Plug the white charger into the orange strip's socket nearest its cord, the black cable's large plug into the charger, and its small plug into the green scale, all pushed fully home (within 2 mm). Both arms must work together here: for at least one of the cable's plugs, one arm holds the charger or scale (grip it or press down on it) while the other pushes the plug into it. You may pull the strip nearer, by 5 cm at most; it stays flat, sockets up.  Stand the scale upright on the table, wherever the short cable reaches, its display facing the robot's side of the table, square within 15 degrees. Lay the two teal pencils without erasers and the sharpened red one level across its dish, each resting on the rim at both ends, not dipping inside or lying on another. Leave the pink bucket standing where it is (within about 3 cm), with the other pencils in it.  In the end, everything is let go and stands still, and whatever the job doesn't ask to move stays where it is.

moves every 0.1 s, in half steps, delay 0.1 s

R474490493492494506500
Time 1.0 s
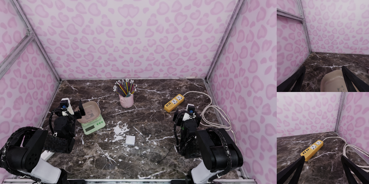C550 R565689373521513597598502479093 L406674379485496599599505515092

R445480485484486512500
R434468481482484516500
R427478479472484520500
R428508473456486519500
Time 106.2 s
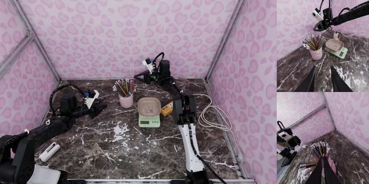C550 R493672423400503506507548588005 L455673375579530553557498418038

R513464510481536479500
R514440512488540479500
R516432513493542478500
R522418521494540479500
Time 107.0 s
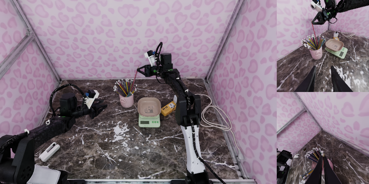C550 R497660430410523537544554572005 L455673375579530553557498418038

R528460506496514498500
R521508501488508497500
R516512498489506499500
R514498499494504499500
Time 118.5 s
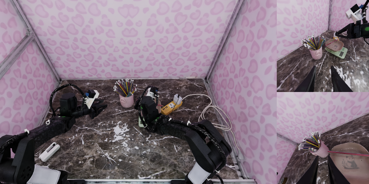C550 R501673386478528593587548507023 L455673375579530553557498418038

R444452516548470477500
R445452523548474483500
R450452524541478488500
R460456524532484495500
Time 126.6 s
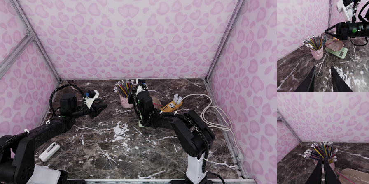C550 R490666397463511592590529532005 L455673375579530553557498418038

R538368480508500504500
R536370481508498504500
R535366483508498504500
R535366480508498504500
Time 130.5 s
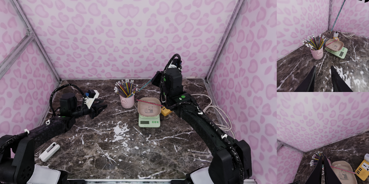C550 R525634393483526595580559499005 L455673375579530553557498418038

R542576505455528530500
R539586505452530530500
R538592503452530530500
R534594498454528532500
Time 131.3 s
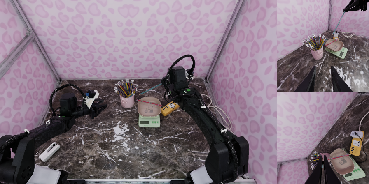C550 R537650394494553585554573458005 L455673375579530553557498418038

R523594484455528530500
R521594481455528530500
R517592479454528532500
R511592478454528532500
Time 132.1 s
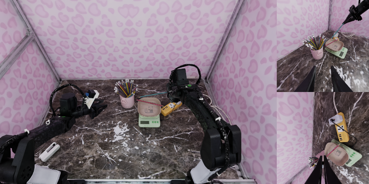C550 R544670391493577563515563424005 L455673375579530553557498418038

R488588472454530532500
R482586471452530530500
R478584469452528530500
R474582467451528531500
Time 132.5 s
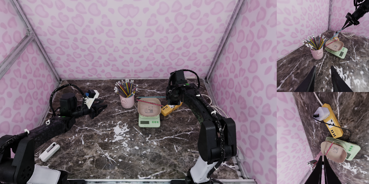C550 R542680389488586550494550414005 L455673375579530553557498418038

R470582465451528531500
R477584467461522528500
R485582471470516524500
R494580474478510517500
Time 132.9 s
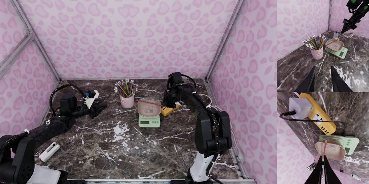C550 R538688387479590539478534409005 L455673375579530553557498418038

R498576478482506512500
R499570483485504510500
R496562485486502508500
R498560484487502506500
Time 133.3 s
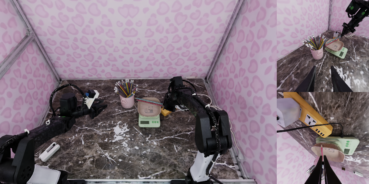C550 R538694386475589537472530409005 L455673375579530553557498418038

R498558484487500506500
R499558483487500506500
R502560483485500504500
R501558482485500504500
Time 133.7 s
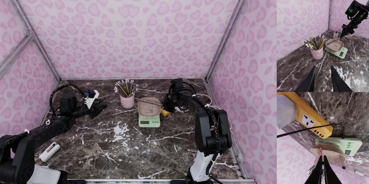C550 R538697386471588538470530409005 L455673375579530553557498418038

R501552482486500501500
R499548480486500501500
R501544479484500500500
R501544476484500500500
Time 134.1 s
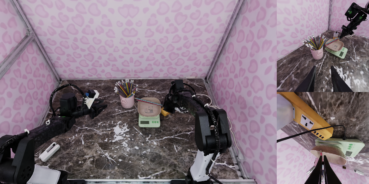C550 R538699387470587539470530410005 L455673375579530553557498418038

R501544476483500498500
R503544475483500498500
R503538478483500498500
R502526480489500499500
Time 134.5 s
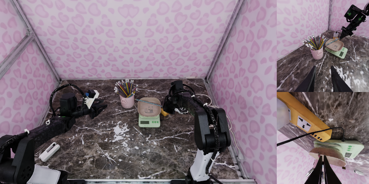C550 R538702386470588537470528409005 L455673375579530553557498418038

R502512486492500499500
R501504492
hold
hold
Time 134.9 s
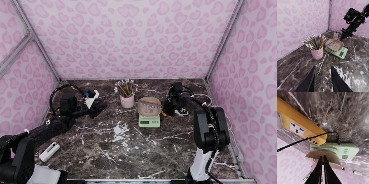C550 R538704384470590533470524408005 L455673375579530553557498418038

hold
R500496503
R498496504
R499496506
R499496506
R499496506
R499496506
R498496504
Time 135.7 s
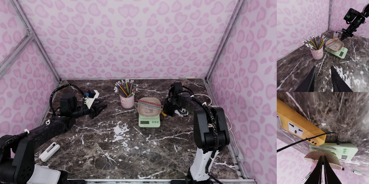C550 R538705383471590532470523407005 L455673375579530553557498418038

R500498503
hold
hold
R500498500502500499514
R498498501502500499511
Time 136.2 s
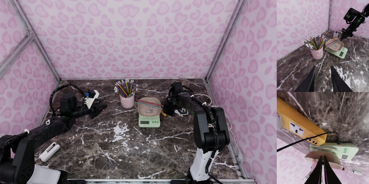C550 R538704383470590532470523407008 L455673375579530553557498418038

R498498501502500499507
hold
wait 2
R503468500
R504438499504500502500
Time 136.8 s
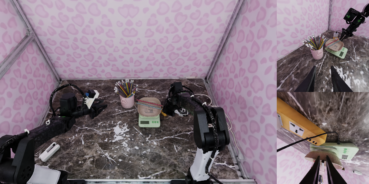C550 R538704383470590532470523407016 L455673375579530553557498418038

R504416499
R512402486
R523396474
R527410466
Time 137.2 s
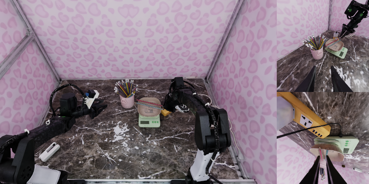C550 R539694385470589534469525408016 L455673375579530553557498418038

R537420460 L517512505505492503495
R546428456496494498500 L532524508511484507495
R552430456496494498500 L543534509516478510500
R563436460496492498500 L537534514519472511495
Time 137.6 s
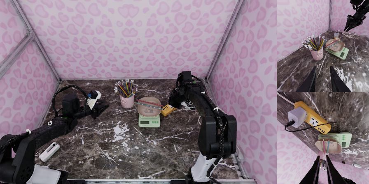C550 R547682382471589535467525409016 L460676374577531556558503419034

R568444464497492500500 L525522526525466509495
R572454466497492500500 L518508529529466508500
R575468469497490500500 L516502530531466506500
R574476474496488501500 L516500530532464508500
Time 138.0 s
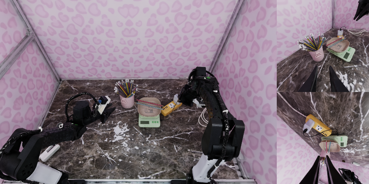C550 R558675381472590535466525409016 L466681375570530565565512425030

R573484480496488501500 L517500528532466508500
R573488483496488501500 L517498528532464508491
R572492481494488502500 L517494528533464507491
R568486482496488501500 L517488528532466505495
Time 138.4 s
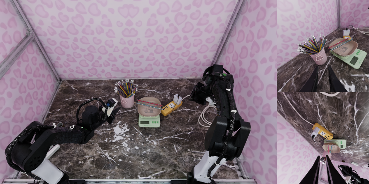C550 R572671380473589536466526410016 L472683377560524576572524435024

R540490483497488502500 L522490528536462507495
R510498484497488502500 L528490532542458508500
R492504483495490504500 L536490535545454508493
R487504487495492504500 L536488535547452508495
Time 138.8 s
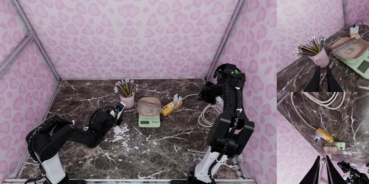C550 R581669379473590535467526409016 L479689379549518586578536448016

R488504492497492502500 L522478547542454505495
R489504493497494502500 L509470549537460501500
R491504495497494502500 L499470547528468500500
R493502498 L495474532520476499500
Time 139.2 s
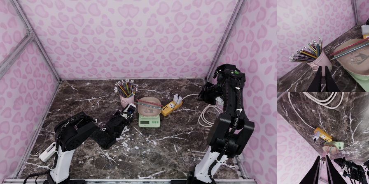C550 R580669378472590533469524408016 L487689386532503595583548471010

R496502498 L494486528513484500500
L496492524507488499500
L499498524506492501500
L497500522503494500500
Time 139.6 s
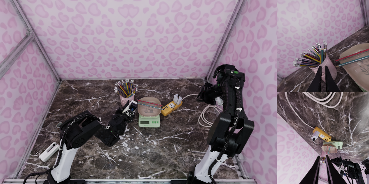C550 R580669378470590532470523407016 L487687389528498596584549477010

L497504522
L496506524
L497508525
L496514518498496504500
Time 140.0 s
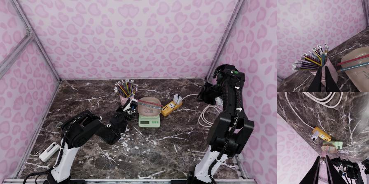C550 R580669378470590532470523407016 L488686392526496596585548479010

L497516512497496505500
L495518509497496505500
L496516508497496505500
L495516507498496504500
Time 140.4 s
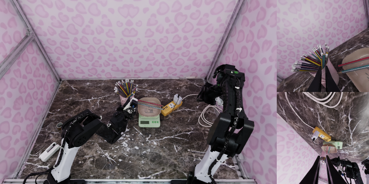C550 R580669378470590532470523407016 L488686393526496596585548479010

L495516507498496504500
L495514507
L497506505
L495500504
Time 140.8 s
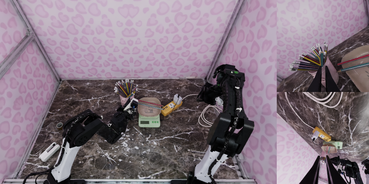C550 R580669378470590532470523407016 L488688394526497597584550479010

L498498501
hold
hold
hold
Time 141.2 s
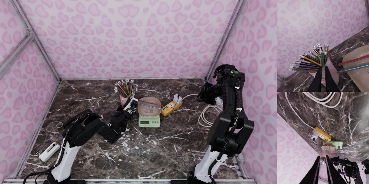C550 R580669378470590532470523407016 L487688394525497597584550480010

hold
L502500509
L502500516
L503500520
L502502516
L504504515
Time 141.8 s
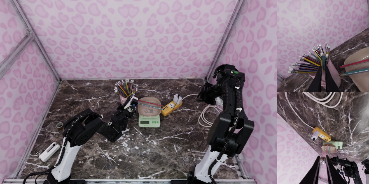C550 R580669378470590532470523407016 L487687396524496597585549481010

L506504513
L506502518
L507502515
L506504511
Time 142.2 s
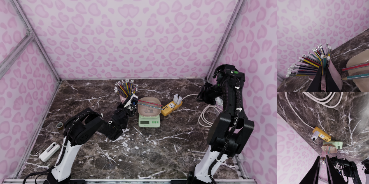C550 R580669378470590532470523407016 L487687399522496597585549482010

L508506504
L508508501498504504500
L509506498498506504500
L507506499497506502500
L507506499497506502500
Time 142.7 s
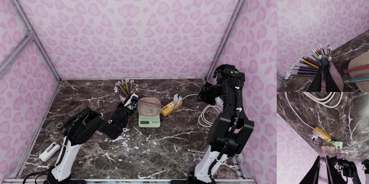C550 R580669378470590532470523407016 L487687400522496597585550483010

L507506499
L506502498
hold
hold
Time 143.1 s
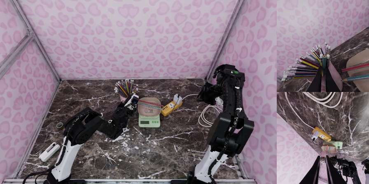C550 R580669378470590532470523407016 L488688400524498597584551480010

L499496498
L499496498
L499496498
L499496498
L497496500
L499496498
L499496498
hold
L500498500
L502498503
L502498503
L504498505
L504498505
L504496505
L504496505
L504496505
L504496505
L504498505
hold
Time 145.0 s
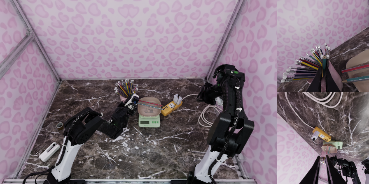C550 R580669378470590532470523407016 L489687400525497597584550480010

L500504500
L500506500
L500506500
L500506500
L500506500
L500506500
L500506500500498500495
L500506500500498500495
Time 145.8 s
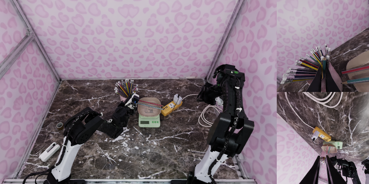C550 R580669378470590532470523407016 L489687401525497597584550480008

L500504500500500500495
L497504500
L499504498
L502494496500500500506
L502486493
L505484493
L505482493
L506482495
L506484495
L506482495
L506482495
L506484495
L506484495
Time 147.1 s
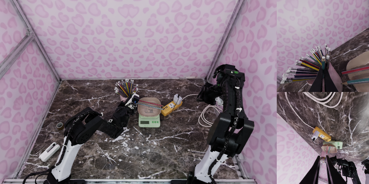C550 R580669378470590532470523407016 L489687401524497597584550481005

L506484495
L505484496
L502484499
L500486500
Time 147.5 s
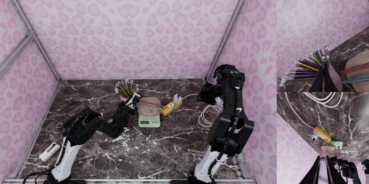C550 R580669378470590532470523407016 L490687400524499597584551480005

L500486500
L499486498
L497486500
L497488500
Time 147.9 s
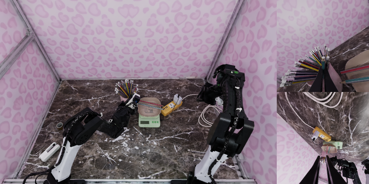C550 R580669378470590532470523407016 L490686400524499597584551480005

L497492500
hold
hold
hold
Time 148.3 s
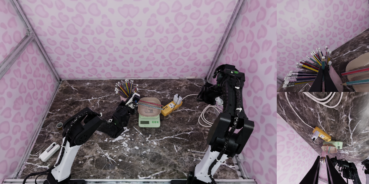C550 R580669378470590532470523407016 L490684400524497597584550481005

L497504500
L498506501
L498506501
L498506501
L498506501
L498506501
L497512500
L496518501
L496522501
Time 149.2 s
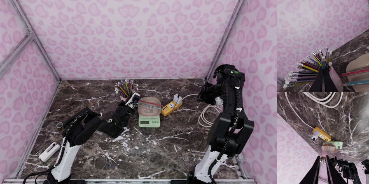C550 R580669378470590532470523407016 L490684400524496597585550481005

L496524501
L496526501
L498528501495500504514
L498530501495500504505
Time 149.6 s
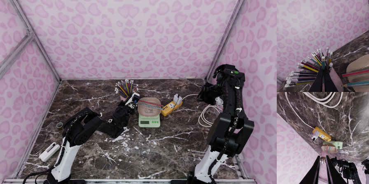C550 R580669378470590532470523407016 L489683400524495597585549481007

L498530501
L500530500
L498530501495502504500
L498526501
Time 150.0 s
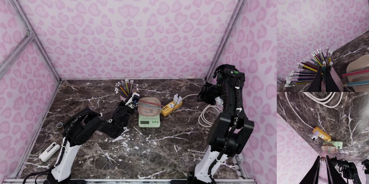C550 R580669378470590532470523407016 L489684400524496597585549481010

L500518500
L500510497
L501506494
L501504494
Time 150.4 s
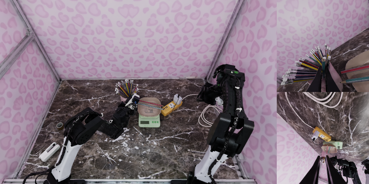C550 R580669378470590532470523407016 L489687400524498597584550480010

L502498496
L503496498
L503494498
L503494498
L503494498
L503494498
L502494499
L500496500
L500496500
L500496500
hold
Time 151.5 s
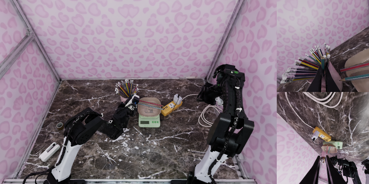C550 R580669378470590532470523407016 L489687399524498597584550480010

hold
L500498497
L499498496
L499498496500498500495
L499496498502498499495
L500494500502498499495
L500494500
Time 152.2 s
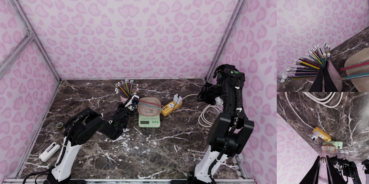C550 R580669378470590532470523407016 L489688399524498597584550480005

L500494500
L497488500500498500506
L496482501
L500476497
L505470493
L503472495
L503474495
L500482497
L499486498
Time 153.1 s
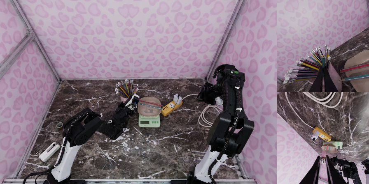C550 R580669378470590532470523407016 L489686398525497597584550480005

L499486498
L499486498
L499486498
L502492499
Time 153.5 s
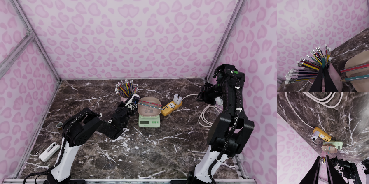C550 R580669378470590532470523407016 L489685398525498597584550480005

hold
L500504500
hold
hold
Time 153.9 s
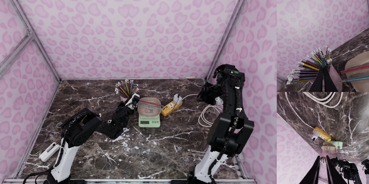C550 R580669378470590532470523407016 L489684398524498597584550480005

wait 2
L503492500
L506484498
L509476495502500499500
L512468496
L521450491
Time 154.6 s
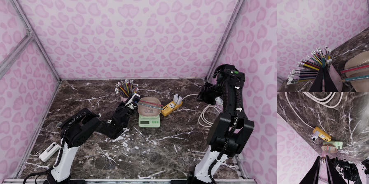C550 R580669378470590532470523407016 L490683398524499597584550480005

L530438489
L540416483
L549400481
L551398480
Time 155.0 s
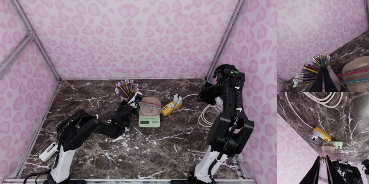C550 R580669378470590532470523407016 L495673394525498597584549479005

L548402480
L546410481
L546414481498498507500
L546414481498498507500
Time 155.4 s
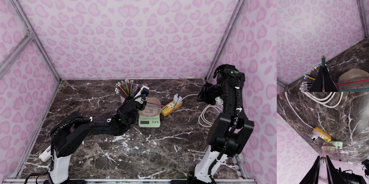C550 R580669378470590532470523407016 L503659391526496597585548480005

L545414480498498507500
L528440488498496504500
L513468494498496504500
L500492503497496505500
